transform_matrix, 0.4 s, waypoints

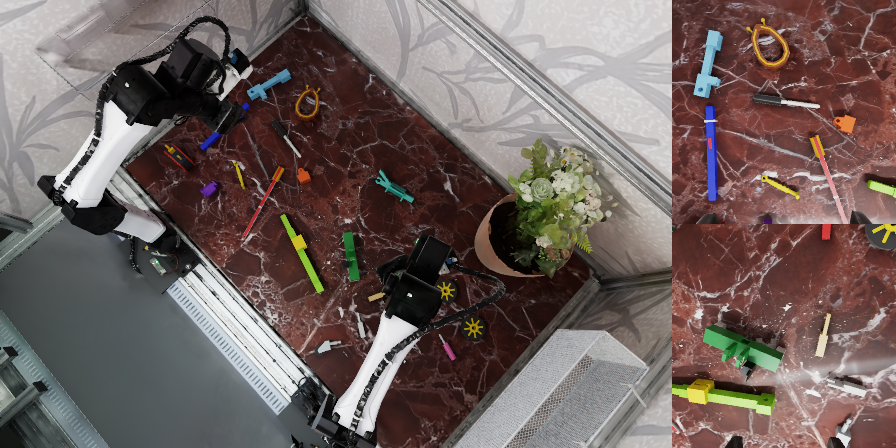R 329 -180 246, 16 16 -97, -28 -94 -20, 38. L 329 306 324, 50 -1 -87, 0 -100 1, 60. Camera 179 -152 1166, 15 15 -98, 71 -70 0
right matrix: 0.947 -0.281 0.158 0.329 -0.305 -0.939 0.158 -0.180 0.104 -0.197 -0.975 0.246; gripper: 0.038
left matrix: 0.866 -0.004 0.500 0.329 -0.001 -1.000 -0.007 0.306 0.500 0.006 -0.866 0.324; gripper: 0.060

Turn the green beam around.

right matrix: 0.825 -0.543 -0.157 0.335 -0.520 -0.838 0.166 -0.080 -0.222 -0.056 -0.974 0.136; gripper: 0.036
left matrix: 0.866 -0.004 0.500 0.330 -0.001 -1.000 -0.007 0.306 0.500 0.006 -0.866 0.324
